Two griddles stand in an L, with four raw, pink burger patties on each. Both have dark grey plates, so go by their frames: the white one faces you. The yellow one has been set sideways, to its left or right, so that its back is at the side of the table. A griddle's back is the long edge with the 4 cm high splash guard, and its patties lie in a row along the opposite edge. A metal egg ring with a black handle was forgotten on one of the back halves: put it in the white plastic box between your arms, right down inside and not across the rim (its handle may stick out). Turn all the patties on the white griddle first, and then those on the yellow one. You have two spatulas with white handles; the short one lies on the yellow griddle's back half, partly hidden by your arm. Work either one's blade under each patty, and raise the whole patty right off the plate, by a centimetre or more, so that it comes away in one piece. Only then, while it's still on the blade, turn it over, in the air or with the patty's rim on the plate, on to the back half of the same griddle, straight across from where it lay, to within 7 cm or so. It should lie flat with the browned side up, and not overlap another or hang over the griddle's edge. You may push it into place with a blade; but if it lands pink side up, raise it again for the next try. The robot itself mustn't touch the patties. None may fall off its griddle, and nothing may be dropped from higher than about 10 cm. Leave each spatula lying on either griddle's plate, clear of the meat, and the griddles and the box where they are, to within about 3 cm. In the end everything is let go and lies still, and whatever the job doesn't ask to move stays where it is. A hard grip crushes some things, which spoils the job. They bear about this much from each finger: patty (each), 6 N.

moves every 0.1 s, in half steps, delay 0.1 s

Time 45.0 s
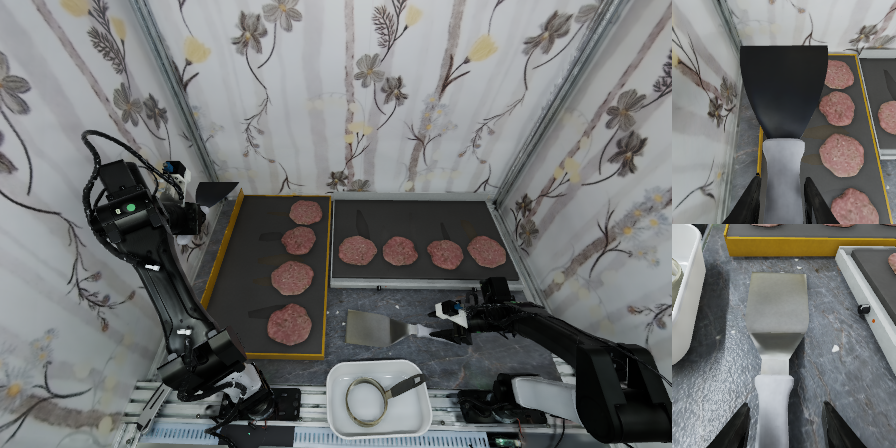C549 R564702331417555513513495599050 L417624366502571570600499497030

R486546503500502498500
R492532500500502498500
R496530494496502496500
R500524492494504496460
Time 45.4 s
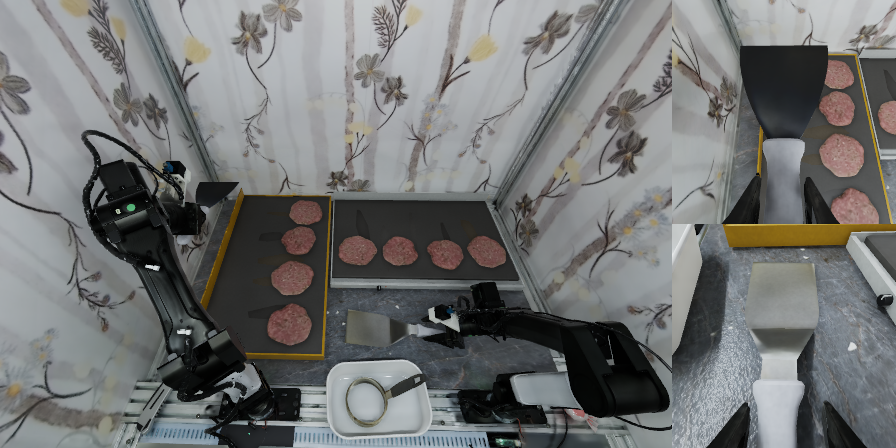C549 R561708331417554511512498599050 L417625366502571570600499497030

R502518492496504496460
R504514496498504496467
R504514494498504496466
R504514494498504496466
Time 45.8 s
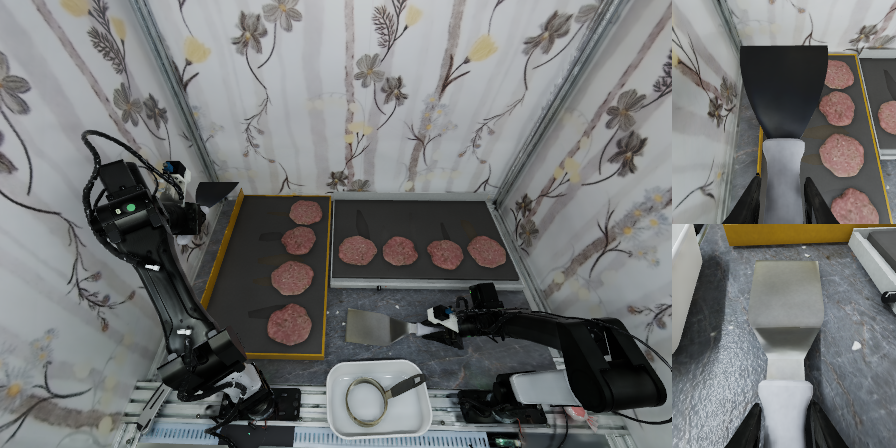C549 R561709331416554510512499599034 L417625366502571570600499497030

R505502482490504495490
R506488470482502493490
R508472472480504493490
R507460476476506493490
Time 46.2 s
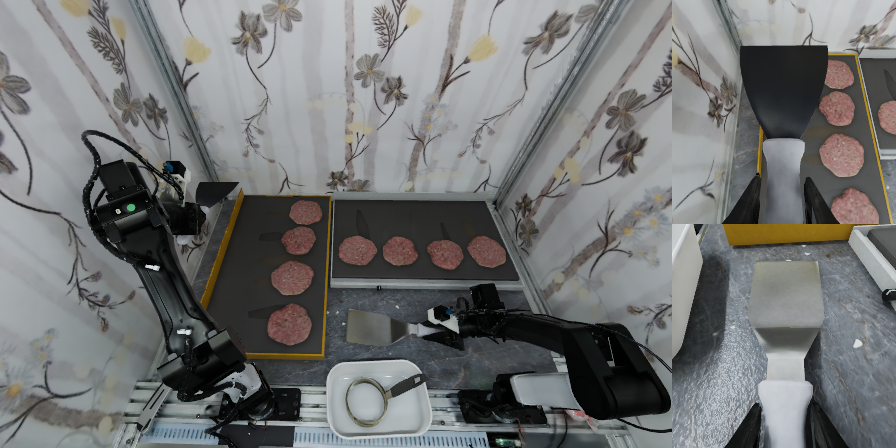C549 R562708328418556510513502599034 L417625366502571570600499497030

R510430499479520491490
R511402519483534489490
R512402537491558486490
R513418547495576484490
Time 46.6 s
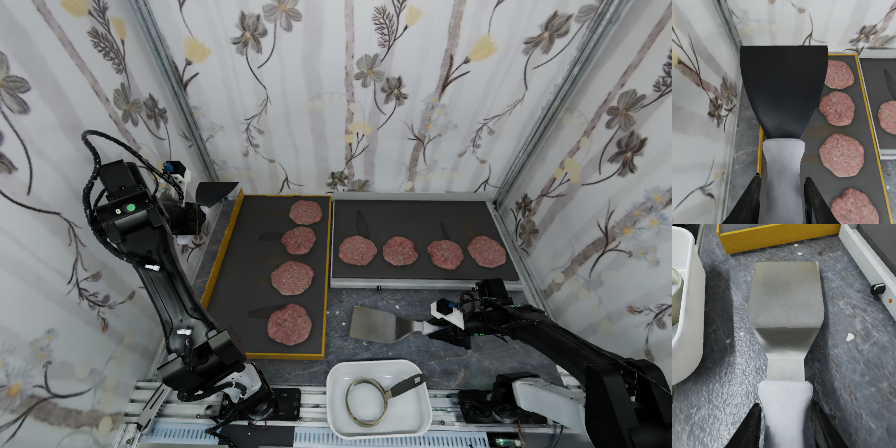C549 R563696330424562518526505596034 L417625366502571570600499497030

R514446541493584484490
R518460545493588486490
R519466551497584488490
R517464557503580490490
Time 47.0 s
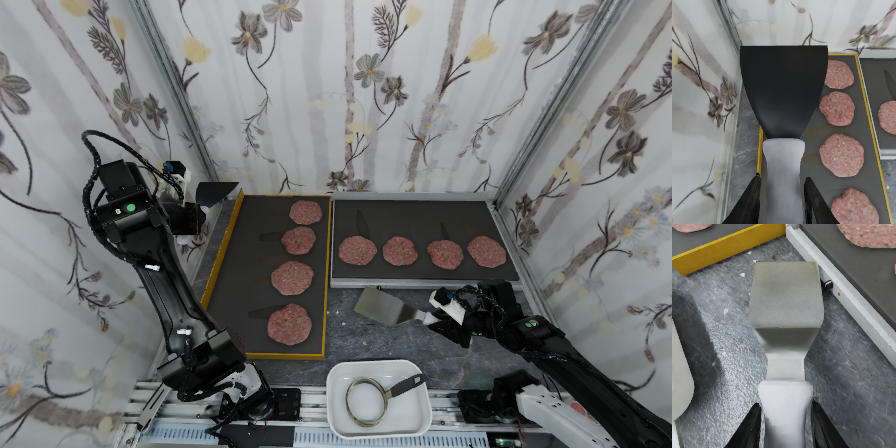C549 R563691331439571537556505583034 L417625366502571570600499497030

R511462557506568492490
R507458556508558494490
R503462548510542495490
R502466544512532495490
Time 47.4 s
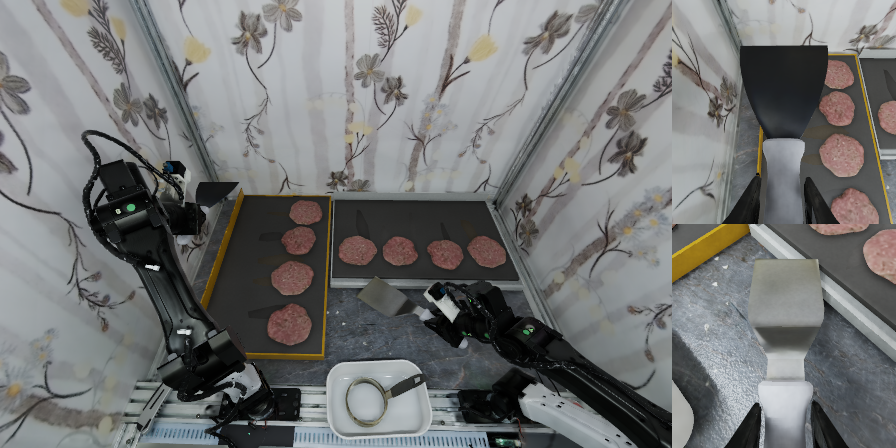C549 R560689332450574544570504572034 L417625366502571570600499497030

R510470542514526497490
R512470537514522499490
R512472535514518501490
R510472534514516501490
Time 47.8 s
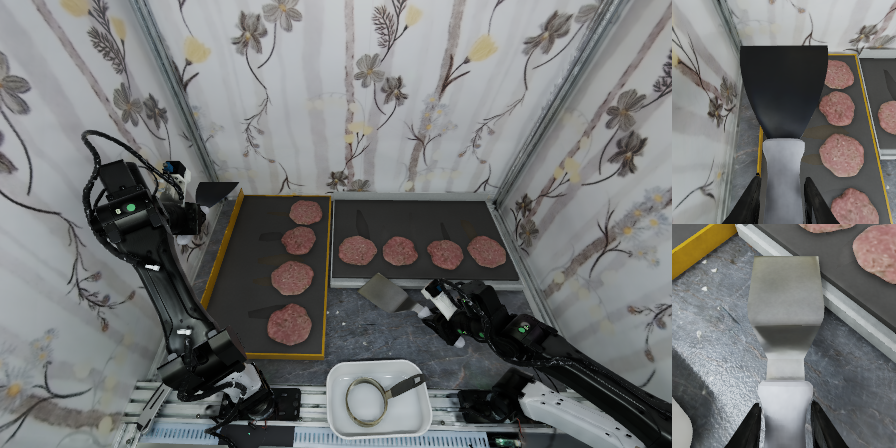C549 R560689333454576546573503568034 L417625366502571570600499497030

R508470532514516501490
R508470532512514501490
R506472530512512501490
R501474522510506503490
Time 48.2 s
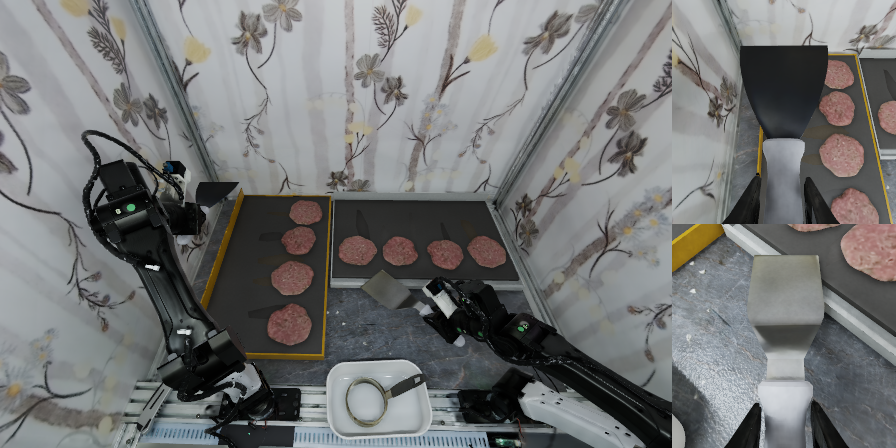C549 R562689336459576550577500564034 L417625366502571570600499497030

R495476512508500506490
R488478509506496508490
R486482505506496508490
R488486503504496506490
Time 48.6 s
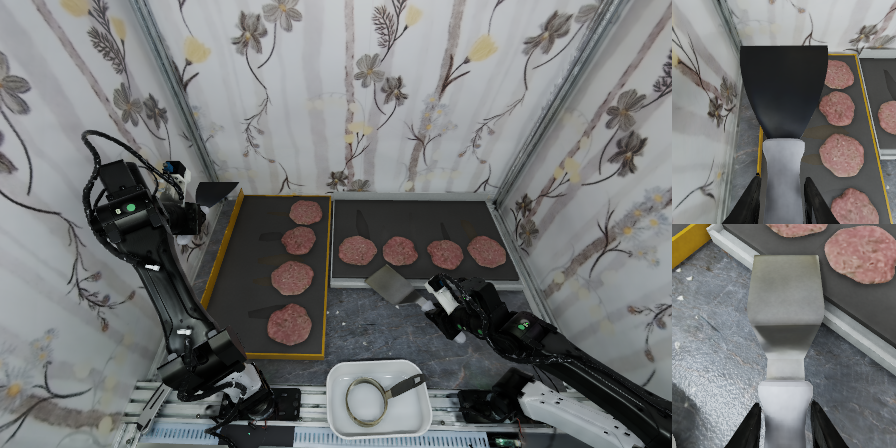C549 R563688338460575553579499562034 L417625366502571570600499497030

R492492500504496504490
R494496498
R494498496
R496502496
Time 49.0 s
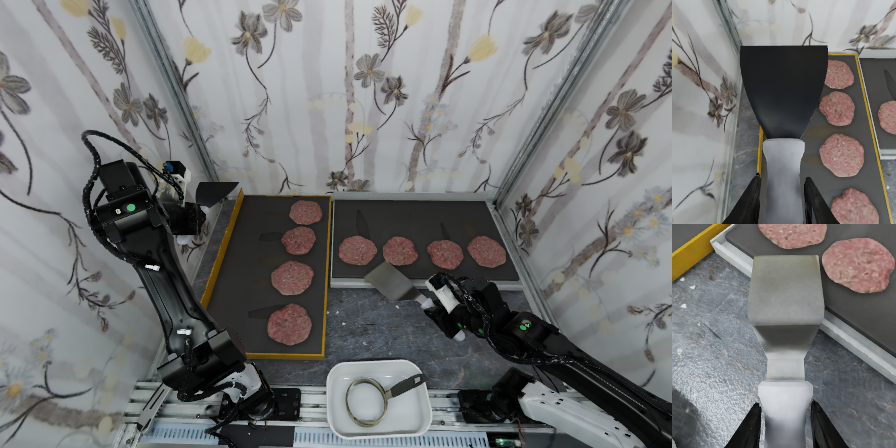C549 R562686338458573554579499562034 L417625366502571570600499497030

R498504496
R498504498
R500504498
R500504498
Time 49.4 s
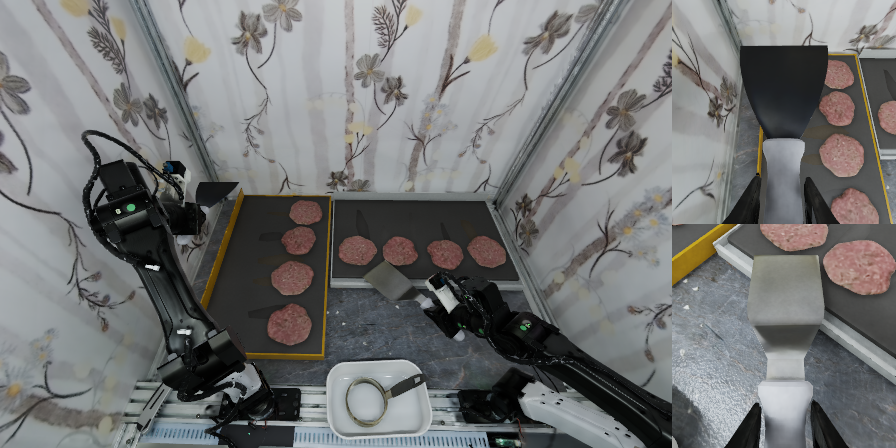C549 R562686338458573554578499562034 L417625366502571570600499497030

R500504498
R502504498
R502504498
R502504498
R494500502496500498490
R488498507494500498490
R485498513
R485496517500500502490
R487504517504500504490
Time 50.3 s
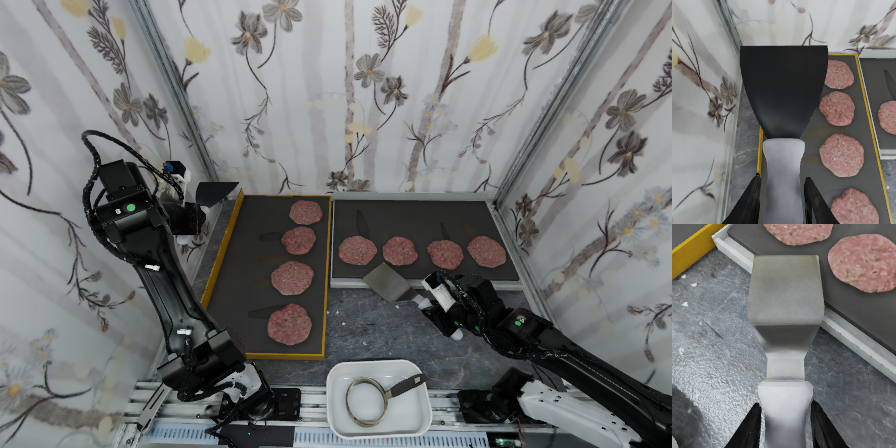C549 R561687339459575552578500563034 L417625366502571570600499497030

R487512517506500506490
R489524513502500504490
R492538506
R492536506494500496490
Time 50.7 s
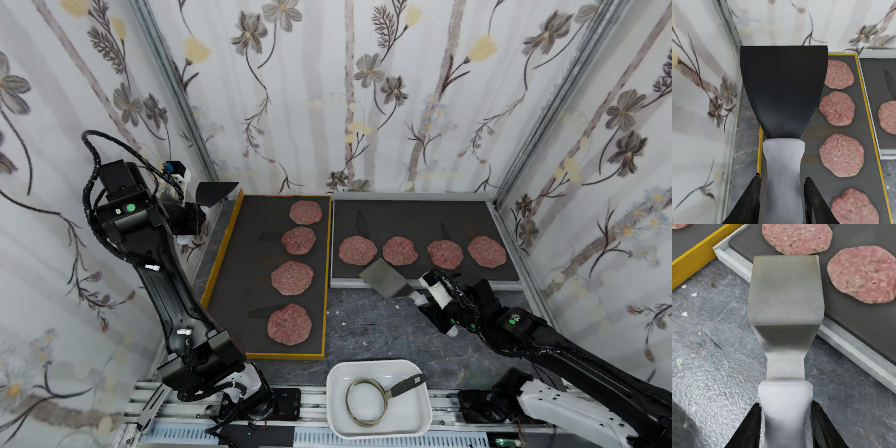C549 R559689341457573553578500563034 L417625366502571570600499497030

R491530511492502494490
R487520515492502494490
R483510519494502496490
R485510521492502494490
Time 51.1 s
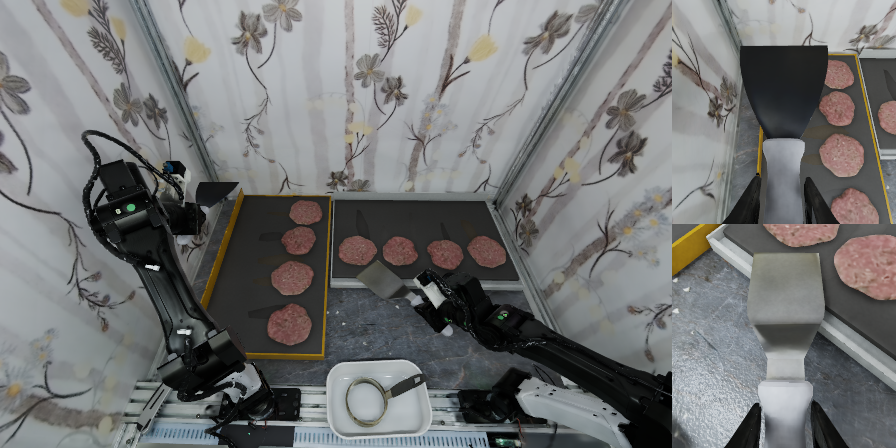C549 R556692344458575551577500563034 L417625366502571570600499497030

R485510521492502494490
R483512525492504494490
R483514525492506492490
R477512527492510494490
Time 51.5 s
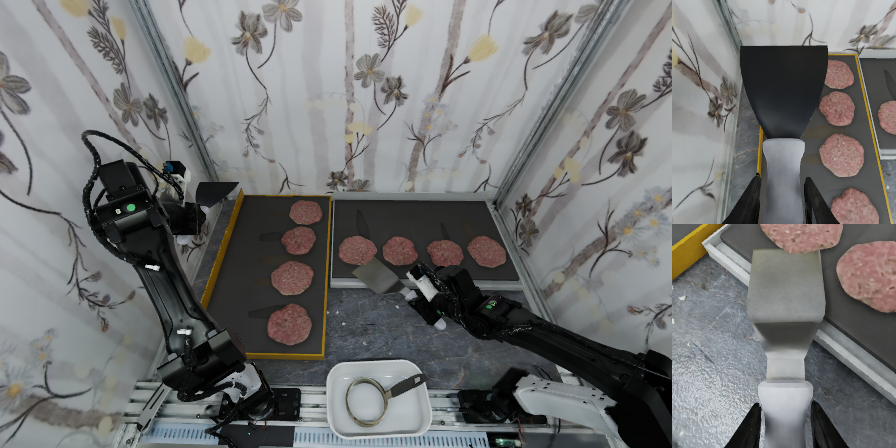C549 R553692348459576550577500564034 L417625366502571570600499497030

R474510529492514496490
R460504538494518498490
R450498547496520498490
R443498563496520498490
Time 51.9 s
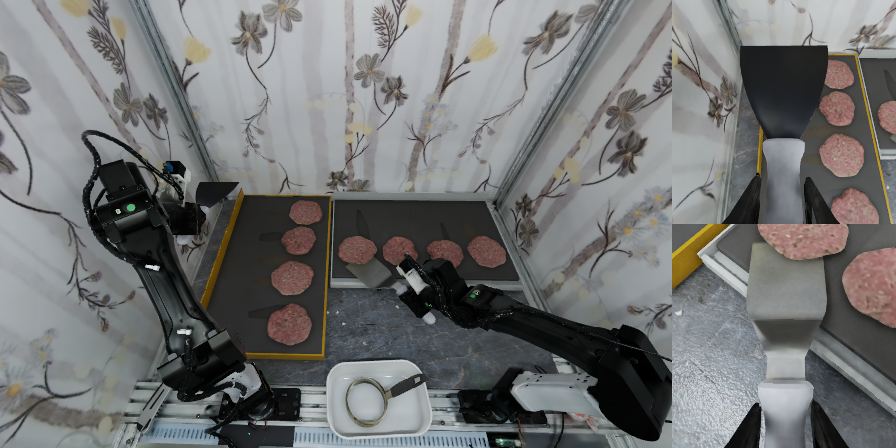C549 R546693353462578549579500561034 L417625366502571570600499497030

R442498575498522498490
R463500588500522498490
R481500593500524498490
R499500596500524498490
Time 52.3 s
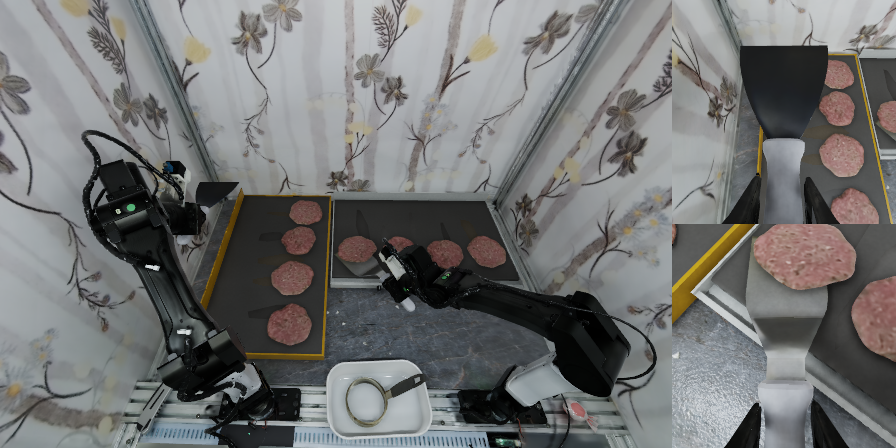C549 R537693363464579549582501557034 L417625366502571570600499497030

R512500604500528498490
R516498603500528498490
R515498601500526496490
R513500601500522496490
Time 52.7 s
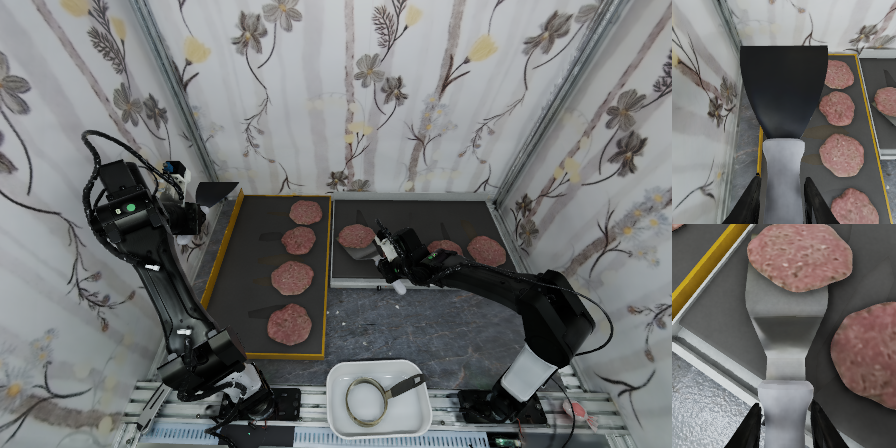C549 R535693378469580552587502549034 L417625366502571570600499497030

R514500603500520496490
R505500600500516496490
R497500596498512496490
R492500581500508496490
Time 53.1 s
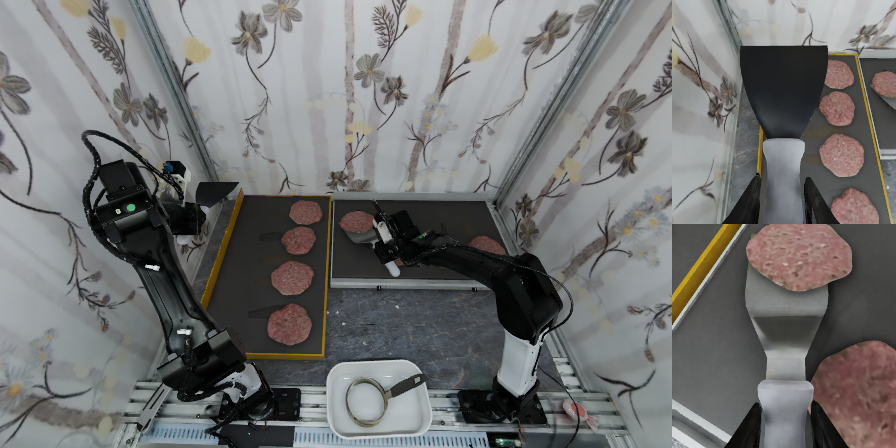C549 R534693395473580554590502543034 L417625366502571570600499497030

R490500567500506496490
R493498552502506498490
R493492548506506500490
R502490530512506503490
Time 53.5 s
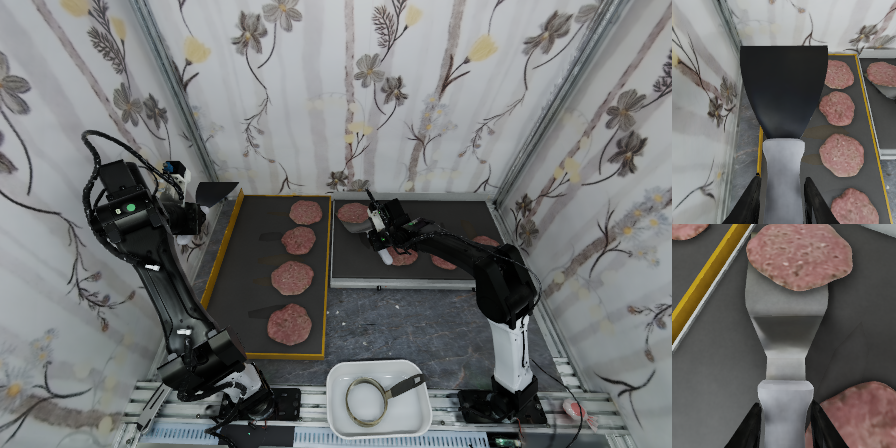C549 R530694405474579555591502541034 L417625366502571570600499497030

R507488516518506507490
R510482505525506511490
R512470499531506512490
R516462493531506510490
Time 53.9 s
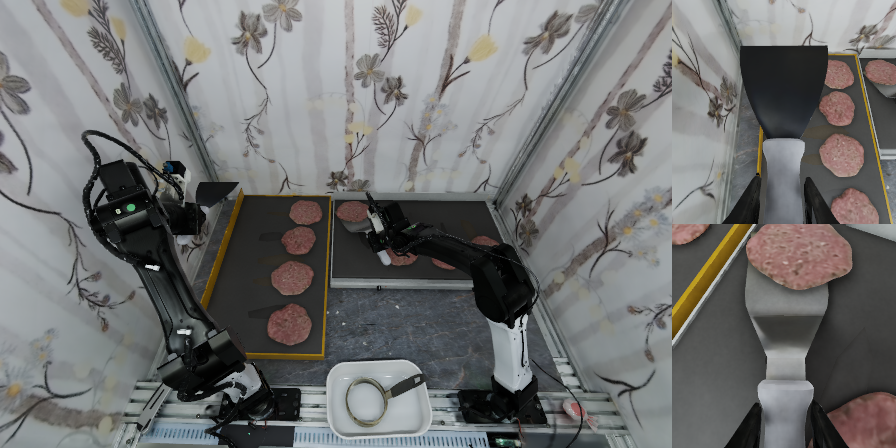C549 R531697405472576559591502541034 L417625366502571570600499497030

R518458493531506510490
R516454497525506509490
R510450499520506505490
R504446508516506505490
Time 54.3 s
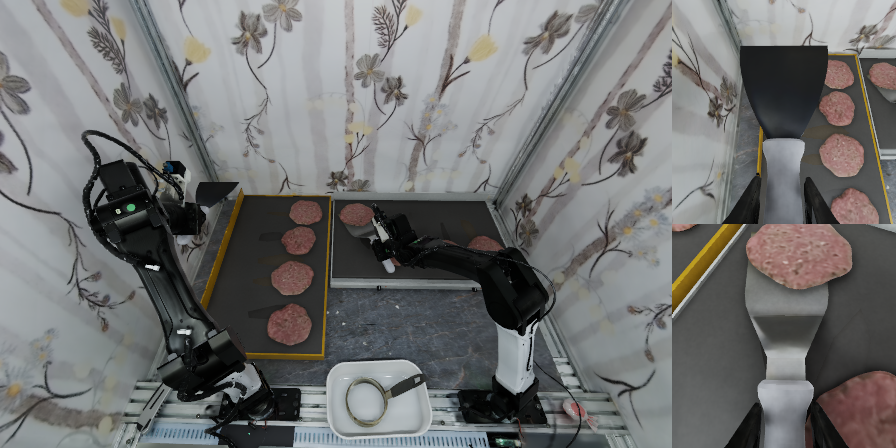C549 R534699401471573562591502541034 L417625366502571570600499497030

R503446512516506505490
R503450514516506505490
R503452514516506505490
R503452514516506505490
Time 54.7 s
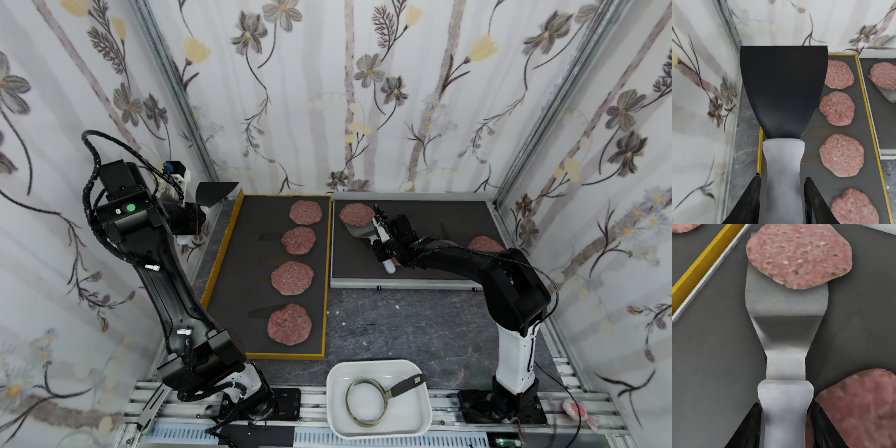C549 R534699400471573562591502541034 L417625366502571570600499497030

R503452514516506505490
R503454514514504503490
R501466512512504503490
R500484506506502502490
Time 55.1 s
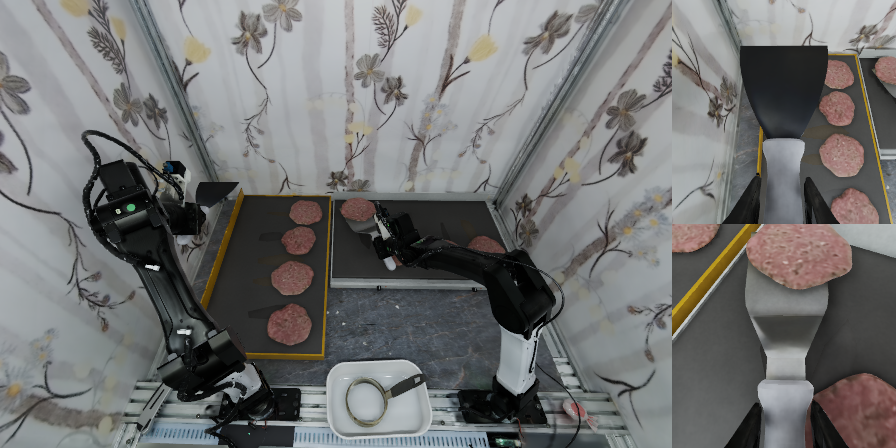C549 R534693402471568567592501539034 L417625366502571570600499497030

hold
R500510498
R500510496
R500510496
R502510496
R502510498
R502510498
R502510498
R502510498
R502510498
R522510497496496496490
R542512496496490494490
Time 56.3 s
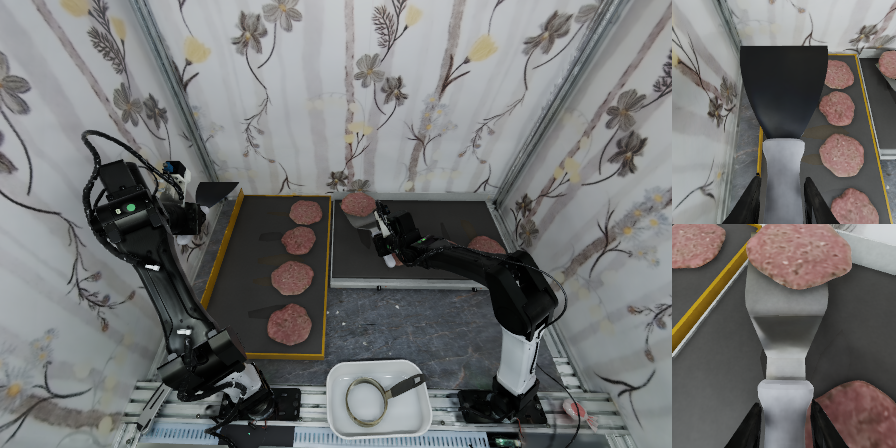C549 R534692402471567568592500539034 L417625366502571570600499497030

R574510494496488492490
R604498498496488492490
R616476502500490494490
R612464504504488496490
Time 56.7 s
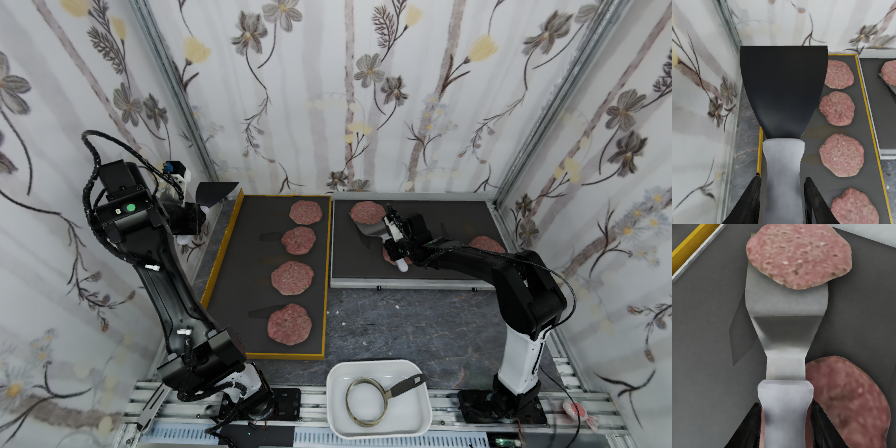C549 R550697402474573564591497540034 L417625366502571570600499497030

R604466500504486496490
R598476495500482496490
R598486493498482494490
R602492491498482492490
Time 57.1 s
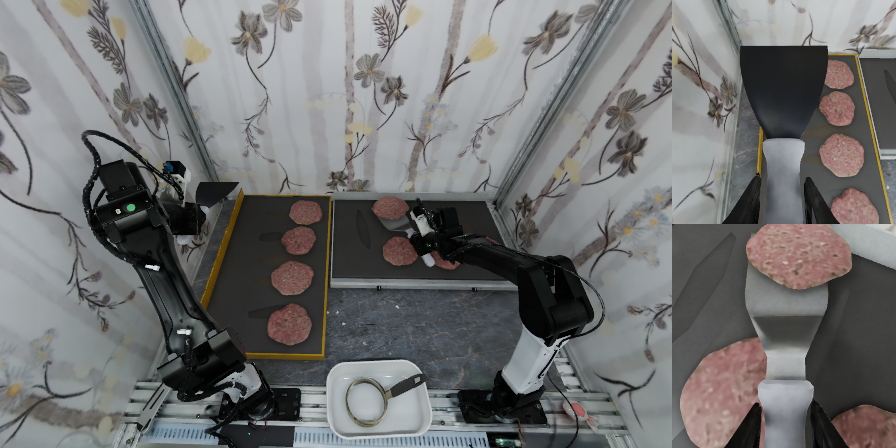C549 R570693404476572565591494541034 L417625366502571570600499497030

R608490494499486488490
R610488500503490484490
R564494501507494478490
R516500499511498473490
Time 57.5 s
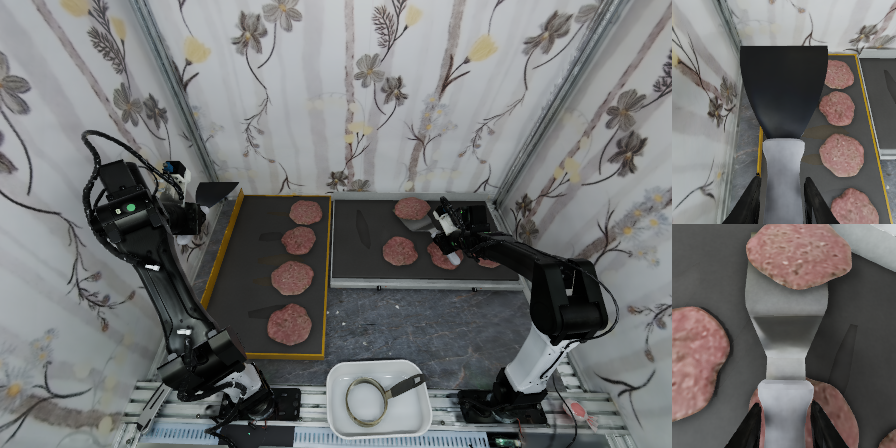C549 R591694405484575565591486539034 L417625366502571570600499497030

R474502491508496470490
R455500488506494470490
R467498484502498462490
R485496477500502456490
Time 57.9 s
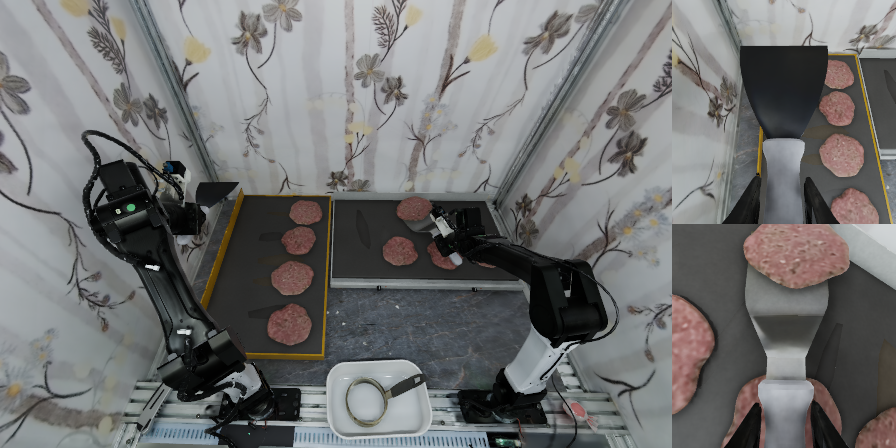C549 R586694404495573568587470539034 L417625366502571570600499497030

R482472467500506428490
R474450459503508400490
R451420451504508380490
R439400447505508368490
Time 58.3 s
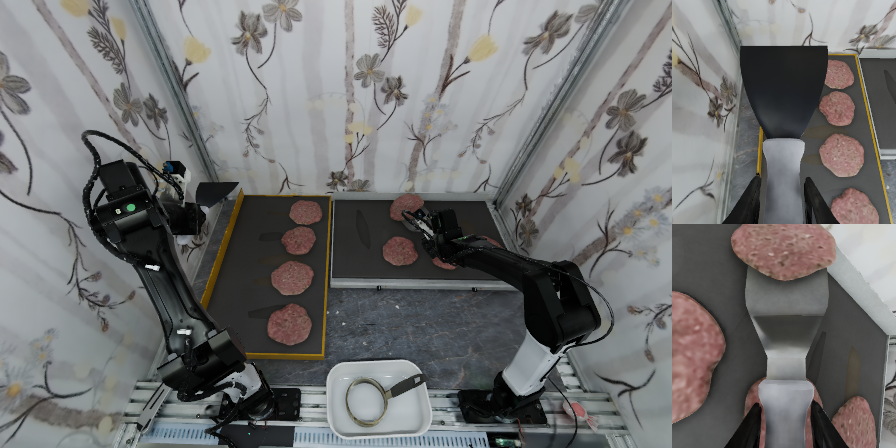C549 R575687401521565573569437536034 L417625366502571570600499497030

R417390452509508365490
R402394459513510363490
R410418461506510384490
R422434462499508404490
